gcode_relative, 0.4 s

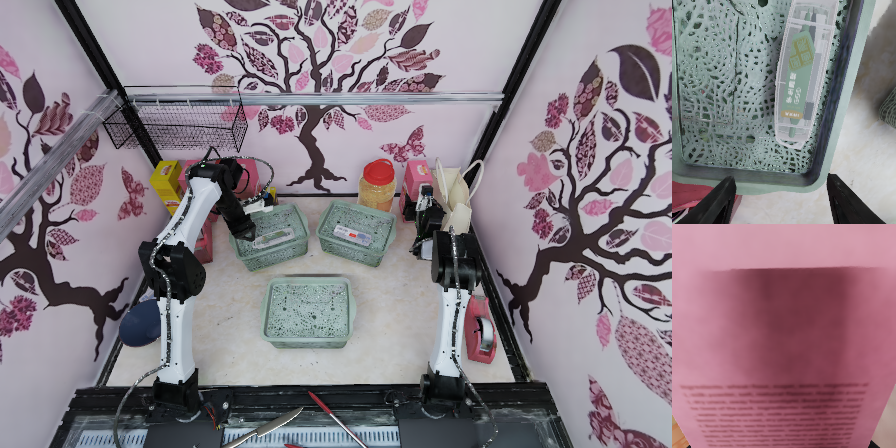R 631 -358 121, 100 3 0, 3 -100 1, 61. L 445 206 168, 6 -17 -98, -87 -49 3, 65. Camera -128 -59 891, 64 -1 -77, -1 -100 0

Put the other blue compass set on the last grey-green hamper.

T1 G91 G1 X0.3 Y1.1 Z0.6 A0.0 B0.2 C0.1 S20.3
T2 G91 G1 X-9.6 Y43.1 Z-7.9 A1.8 B1.2 C4.3 S66.1
